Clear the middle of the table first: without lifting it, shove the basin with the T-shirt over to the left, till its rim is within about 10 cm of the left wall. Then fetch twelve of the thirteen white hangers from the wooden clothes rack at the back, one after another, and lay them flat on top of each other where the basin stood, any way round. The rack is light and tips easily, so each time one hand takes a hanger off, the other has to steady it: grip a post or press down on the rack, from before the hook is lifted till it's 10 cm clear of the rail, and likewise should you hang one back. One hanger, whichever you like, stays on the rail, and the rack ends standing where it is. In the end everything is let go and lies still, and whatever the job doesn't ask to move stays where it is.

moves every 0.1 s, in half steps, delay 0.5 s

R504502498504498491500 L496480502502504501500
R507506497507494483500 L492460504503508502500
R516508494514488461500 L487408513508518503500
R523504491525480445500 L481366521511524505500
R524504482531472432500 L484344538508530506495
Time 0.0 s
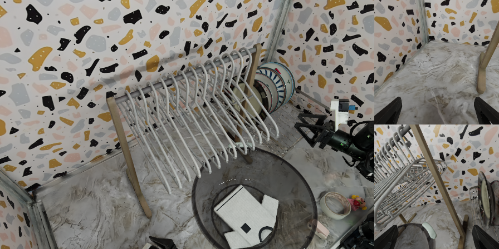C550 R589651380417491555547543577094 L470691293419522554556503583094

R522520474531466425500 L494358549501536503495
R521546466527462420500 L504386563494538498491
R524558461524460417500 L508394568492536497494
R523568458523458419500 L517388579496534499487
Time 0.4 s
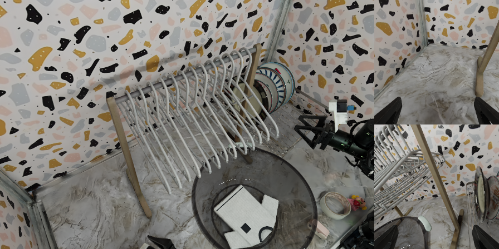C550 R592653381416501554551534579094 L467679293421516559559499581094

R525574455523454419500 L518382584497530501490
R522586445521446425500 L523386592498528503484
R519594438519440431500 L527386597499526504489
R515604431518434437500 L526390599499524504485
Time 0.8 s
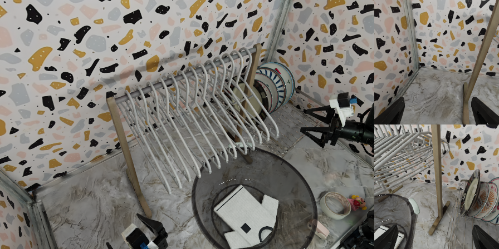C550 R596652380414524544546502589094 L465653301430509571571496570083

R511606426517430442500 L522388597501522506490
R506606422519424446500 L512418590499516504493
R505604424518424447500 L505448583499510502500
R500602435515438460500 L501482560497506501500
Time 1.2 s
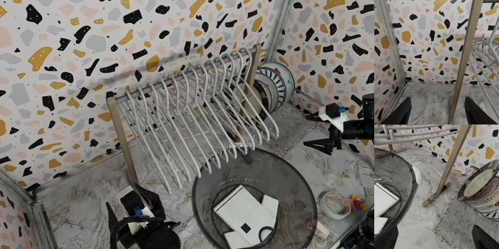C550 R598663375419551529522479595094 L467633316440506580580496560063

R496604442509454468500 L498496542
R496582459506474480500 L499492519
R494554479505486489500 L500478507
R494522498505494496500 L503472502
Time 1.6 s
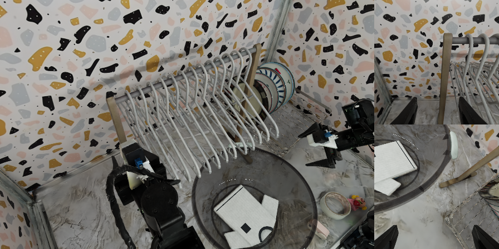C550 R598679365429570508482471594094 L468618332448502586585497552052

R494510501 L503474502
R498506496 L503476502
R500506493 L503476502
R499506490 L502480501
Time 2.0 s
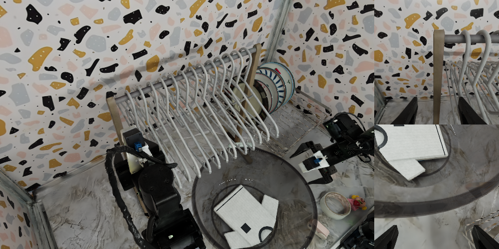C550 R598692357439579498461473588094 L468621337450506586586497550052

R499506490 L500490500
R501506491
R503506492
R503506495
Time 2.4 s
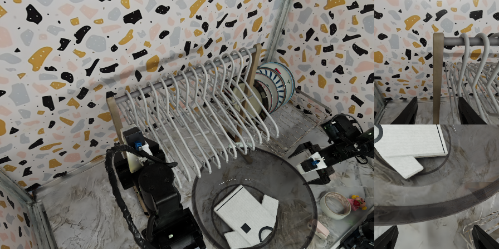C550 R597693359439579500461470587094 L468618337450505586586497550052

R503504495
R502502497
R502500497
hold
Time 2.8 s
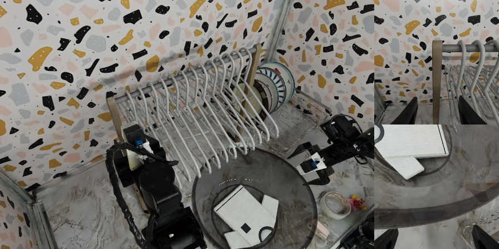C550 R597693358439579499460470587094 L468617337450503587587498550052

hold
hold
hold
hold
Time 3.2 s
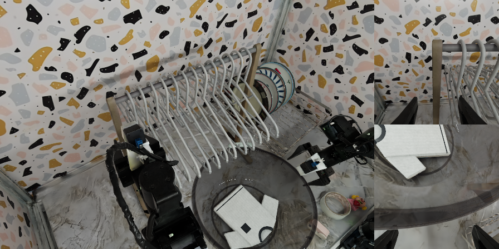C550 R597694358440580498459471587094 L468617337450504587587498550052

R487498494 L496500507
R477498487 L490498515
R462498477 L478496533500500500487
R453498476 L469494547500500500487
R433498470503506502500 L464494550498500499490
R414496467503510502500 L467498550
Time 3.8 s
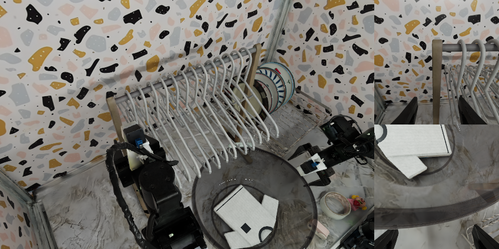C550 R597694357440580497459472587094 L468617337450504587587498550052

R395494459504508505500 L471500543
R385492460503510507500 L473502540
R378484467503514509500 L476504537
R370472471504514512500 L476504537
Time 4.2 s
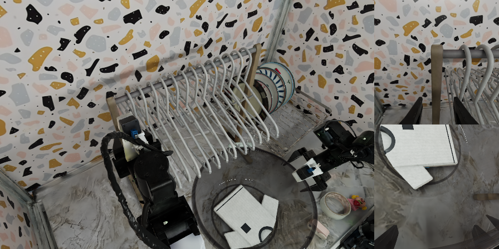C550 R591694351441581495455473585094 L464616345450503586586498550038

R365468472504514515500 L481504526
R362466468506514516500 L483504518
R363468464506512516500 L491504506
R364468460506512516500 L493502503
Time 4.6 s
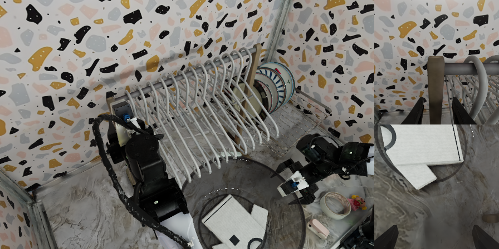C550 R577698341445583492452476584094 L460616352450504586586498550037

R364466460503512517500 L494502498
R364466460503512517500 L494502498
R364466455502512518500 L496502499
R367468450502512516500 L494502498
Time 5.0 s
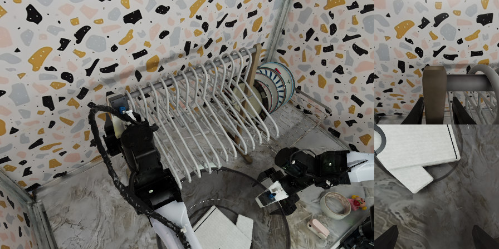C550 R560698332446584494452476584094 L458616356450504586586498550037

R371470445502512516500 L494502498
R373472442500510514500 L496502499
R383474444499510512500
R394476446499510512500
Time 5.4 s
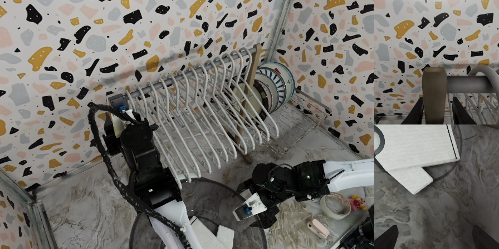C550 R542698324446584495453474584094 L458616356450504586586498550037

R412478456501510510500
R423480463499510509500
R442482476499508509500
R455482484499508509500
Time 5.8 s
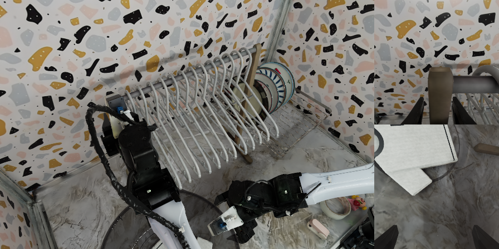C550 R524697314444583496454472584094 L457616356449505586586498551037

R468484493499506509500
R473482497499506509500
R475482498501506510500
R475482498501506510500
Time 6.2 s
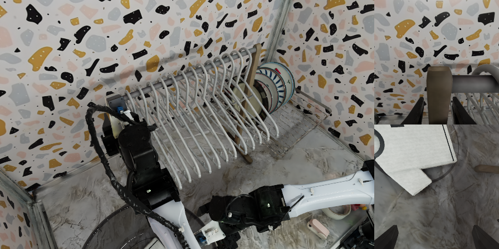C550 R513697307443582497455472585094 L457616356450505586586498550037

R473482497499506512500
R473482497499506512500
R475482498499504512500
R478484500501504510500
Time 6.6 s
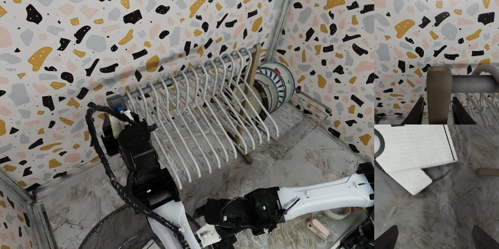C550 R513697306444583497455473585094 L457616356450505586586498550037

R483486501499502509500
R487488501500502507500
R492492502
R497494501
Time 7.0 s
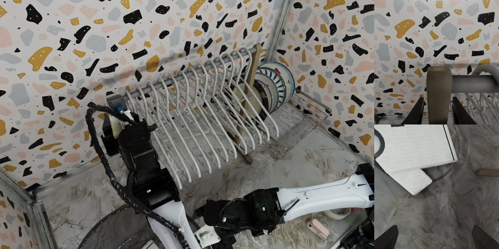C550 R512697305444583498456472586094 L457616356450505586586498550037

hold
hold
hold
hold
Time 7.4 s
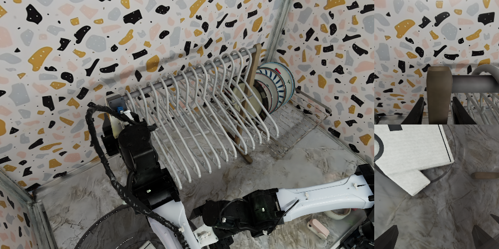C550 R510695305441581499458471586094 L457616356450505586586498550037

R516496508 L502500501
R532494517
R568482538494502501500 L503500502502500501495
R603464554491504503500 L503500502502500501495
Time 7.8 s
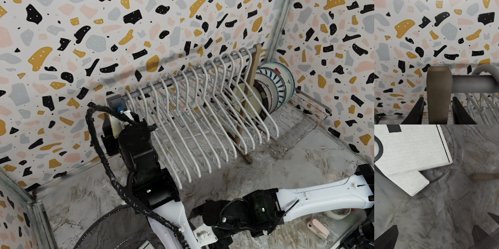C550 R509695306440580499459471586094 L457616356450505586586498550037

R621432571474514514500 L502500501502500501494
R617408573458524527500
R612406563446530534500 L500500500502500501494
R609414549438532536500 L502500501500500500495
R607422542433532535500 L502502501500500500493
R608426540432532534500 L500504500500500500495
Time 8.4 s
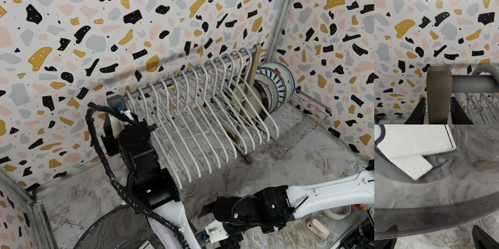C550 R522694312440580498462474589094 L457616356450505586586498550031

R608424540430532533500 L500504500500500500491
R609426539429530534500 L500504500498500499493
R610428537429528534500 L500506500498500499483
R610434537428526532500 L500506500498500499483
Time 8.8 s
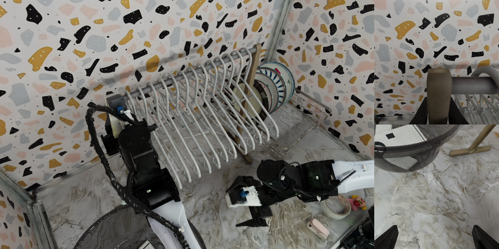C550 R540680324425566493484493598094 L457616356450504586586498550023

R599436542428522532495 L500506500499500497484
R590440548426520532495 L500506500
R571446559423512533489 L500506500
R556448568422506534491 L500506500
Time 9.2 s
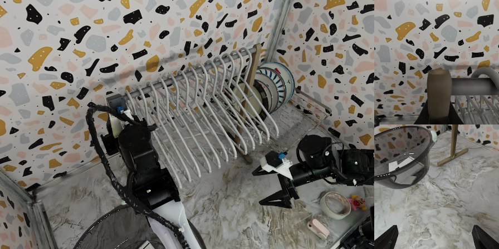C550 R557667334412546493504523597094 L457615356450503586586499550017

R532446582422498537482 L500506500
R514446591423494540487 L500506500
R500442601425490544479 L500506500
R493426611430490547485 L500506500
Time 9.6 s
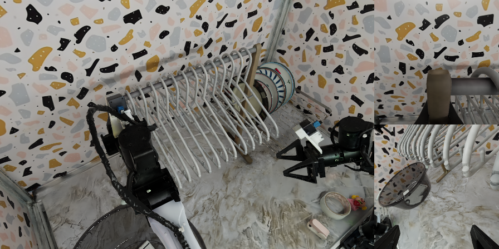C550 R572655346403525500514555583086 L457615356450503586586499550017

R476414590447490544484 L500506500
R462408568462492539492 L500506500
R465426527479494527500 L500506500
R471450504489496517500 L500506500
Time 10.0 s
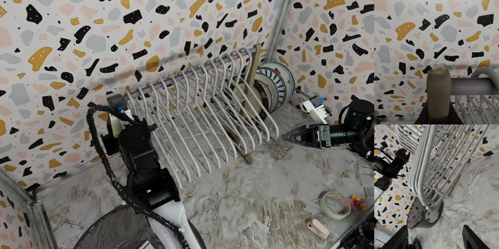C550 R574649365400506500506585553062 L457615356450503586586499550017

R485478497494498508500 L500506500
R492494504 L500506500
R498504511 L500506500
R499508509497504498500 L500506500
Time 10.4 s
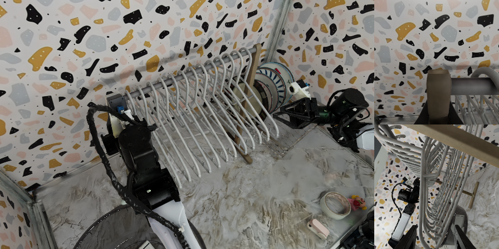C550 R568639379401487498487595530047 L457615356450503586586499550017

R499508509497504498500 L500506500
R499508509497504498500 L500506500
R500508507 L500506500
R498508506 L500506500
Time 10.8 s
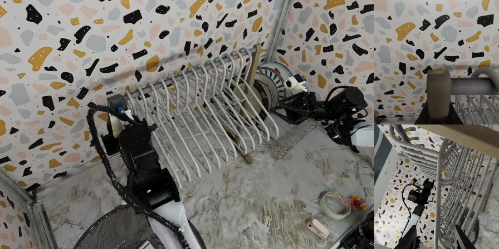C550 R566635378402483496482594528047 L457615356450503586586499551017

R499508504 L500506500
R501506503 L500506500
R499504502 L500506500
L500506500
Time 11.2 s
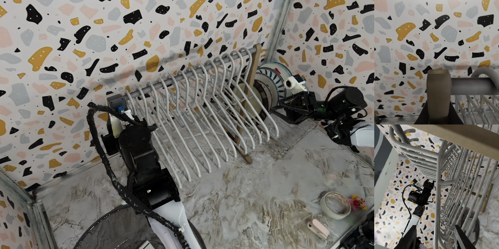C550 R566635378402483497483594528047 L457615356450503586586499551017

L500506500
L500506500
L500506500
R489496498 L500502500
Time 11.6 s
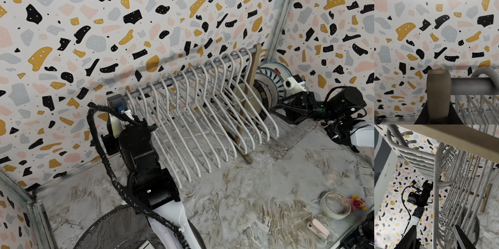C550 R566636379401484498484595527047 L457615356450503586586499551017

R478492497498498499500 L502500501500500500490
R460488495 L501500498
R448488494495498497500 L501500498
R449492497495498497500
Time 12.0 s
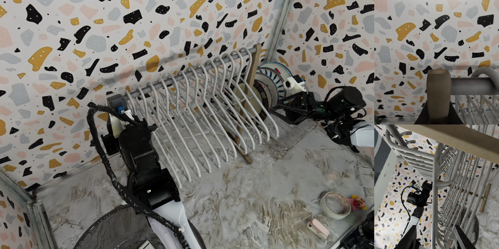C550 R566636379401484498484595527047 L457615356449503586586499551017

R454496501495500497500
R466502504495502497485
R477504502497502498485
R489502502498502499472
R494500501500502500479
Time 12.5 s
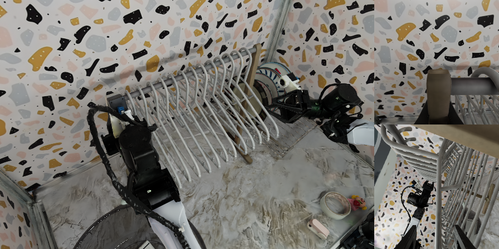C550 R559633378401484496484595526047 L457615356449502586586499551017

R496500499500500500489
R497498498
R497498498
R497498498
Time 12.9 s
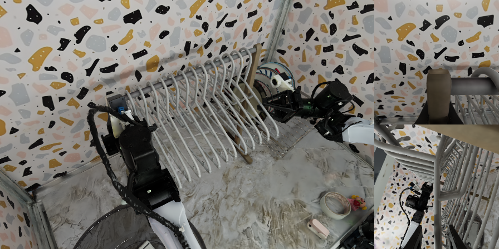C550 R555633378401485497485596525023 L457615356449502586586499551017

R497500498500498500487
R499502497500500500487
R501500498500500500494
R501500498500500500494
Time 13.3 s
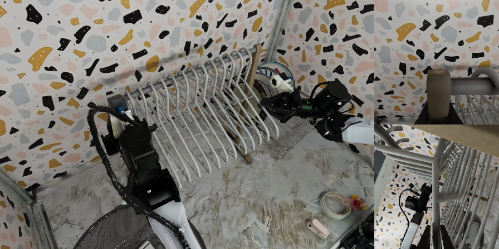C550 R555633378401485497485596525012 L457615356449502586586499551017

R501502498500500500494
hold
hold
hold
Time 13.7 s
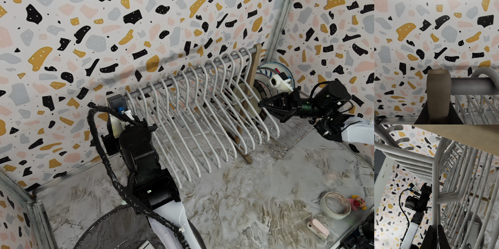C550 R554633378401485497485596525006 L457615356449502586586499551017

hold
R501486498
R501474498
R502448497
R503424495
R508416488
R515416481
R521436473
R523456469
R527470463
R530478458
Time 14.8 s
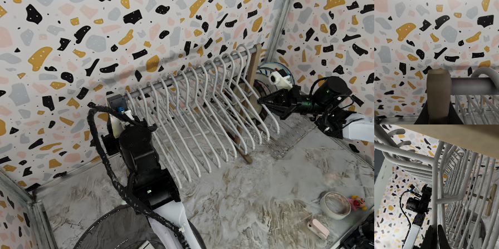C550 R553628379401487497487596523006 L457615356449502586586499551017

R539488449
R543490442
R552494429
R559494419
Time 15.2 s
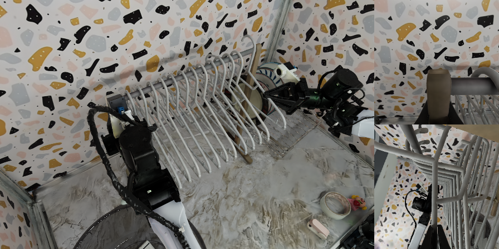C550 R556621376401486497486596524006 L457615356449502586586499551017

R570508402
R577520395
R581540388
R583552387
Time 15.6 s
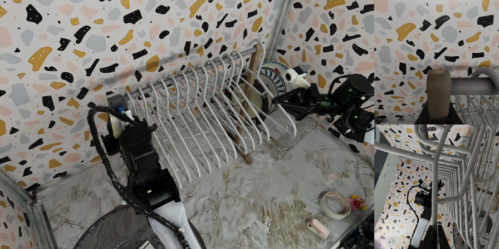C550 R561621367401486497486596524006 L457615356449502586586499551017

R578572393507502490494
R574588400512502482494
R558602428523502462494
R543624450528504444494
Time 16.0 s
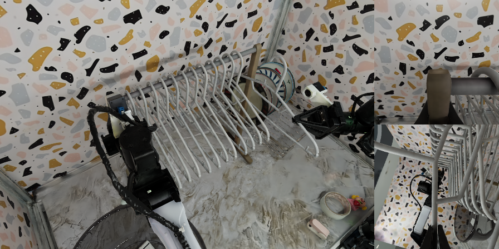C550 R573624350401486496485596524006 L457615356449502586586499551017

R527632474532504430494
R522634481534502424494
R524624482542500427494
R524622485544500426494
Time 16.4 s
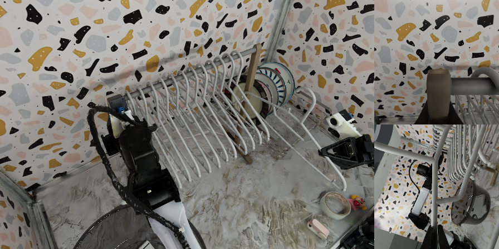C550 R587633331401489495488594533006 L457615356449502586586499551017

R519622486546500427494
R516616491549502430494
R500614493553502432494
R488608497555504436494
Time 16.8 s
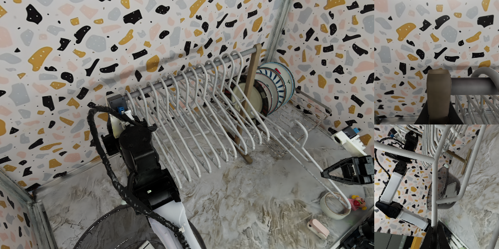C550 R590650327403522497518586547006 L457615356449502586586499551017

R460608495556502441494
R438604492556502448494
R417594488554500459494
R397578482550500468494
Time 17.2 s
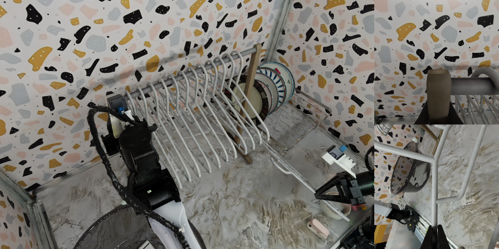C550 R591670321418557498541563566006 L457615356449502586586499551017

R396566483541500482494
R400562484534500489494
R433556496523504498494
R457552503514506504494
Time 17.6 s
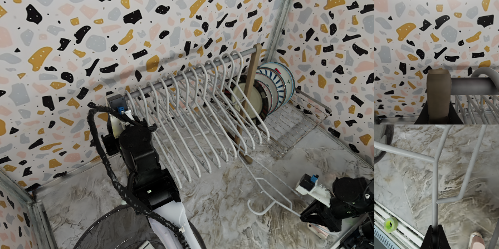C550 R586694314447584509551523583006 L457615356449502586586499551017

R474534509508508510494
R483528511503508509494
R492524509504508505494
R497520508502506504495
